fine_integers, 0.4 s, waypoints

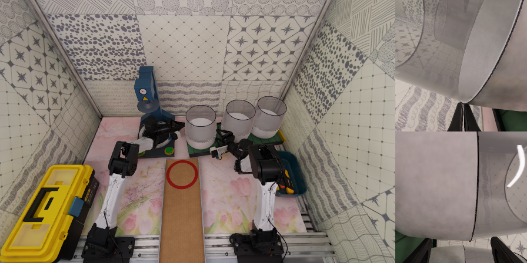R 501 -176 106, 77 64 -1, 0 2 100, 74. L 578 12 110, 26 -96 4, -29 -11 -95, 4. Camera -110 -44 889, 63 -2 -77, -2 -100 1
50090,-17609,10637,7871,17159,16773,7418,57842,1200,11009,6122,-20675,22369,368

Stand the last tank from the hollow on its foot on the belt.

47195,-18776,11643,8311,17625,17074,7395,56689,3173,11844,6426,-20414,21930,1883
